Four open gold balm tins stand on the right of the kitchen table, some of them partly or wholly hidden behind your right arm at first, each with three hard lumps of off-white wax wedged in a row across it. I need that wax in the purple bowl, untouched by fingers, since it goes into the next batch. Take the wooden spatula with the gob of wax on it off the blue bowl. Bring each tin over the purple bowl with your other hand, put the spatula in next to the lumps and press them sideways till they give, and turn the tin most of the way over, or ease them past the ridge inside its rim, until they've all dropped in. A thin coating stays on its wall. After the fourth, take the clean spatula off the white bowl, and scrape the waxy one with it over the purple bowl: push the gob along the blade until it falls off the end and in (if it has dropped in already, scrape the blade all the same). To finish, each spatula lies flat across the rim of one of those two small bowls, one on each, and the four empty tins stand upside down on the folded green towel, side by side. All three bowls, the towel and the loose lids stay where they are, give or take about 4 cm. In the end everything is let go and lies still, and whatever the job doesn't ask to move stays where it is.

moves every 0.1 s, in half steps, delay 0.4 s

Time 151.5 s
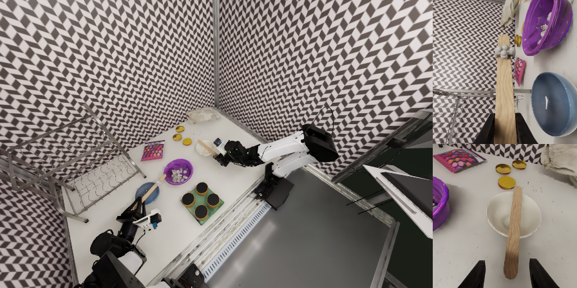C551 R499667369437553557562490578051 L417657303503510599517598490019

R492478511503506514500
R492480511502506513500
R493484508503504510500
R496490506501504506500
R497492504
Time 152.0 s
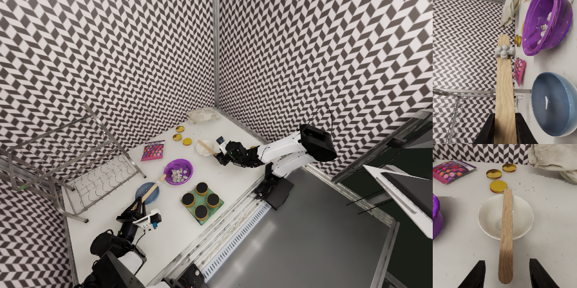C551 R500667372438550560569497573051 L417657303503510599517598490019

R499496503
hold
hold
hold
hold
